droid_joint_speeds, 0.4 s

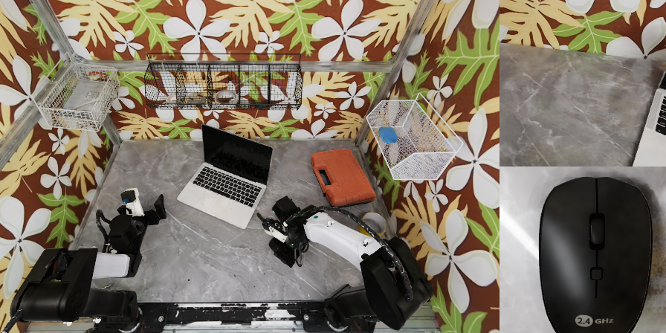R joints 31 80 45 -51 0 -21, 189 -185 48, 4 2 -100, 79 -62 2, 81. L joints 0 81 8 64 -2 -7, 344 303 125, 98 1 -17, 3 -99 11, 94. Camera -119 -42 885, 62 -1 -78, -1 -100 0

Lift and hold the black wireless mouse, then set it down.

[0.01, 0.23, 0.08, -0.01, 0.00, 0.00, 0.15, 0.00, 0.00, 0.00, 0.00, 0.00, 0.00, 0.00]
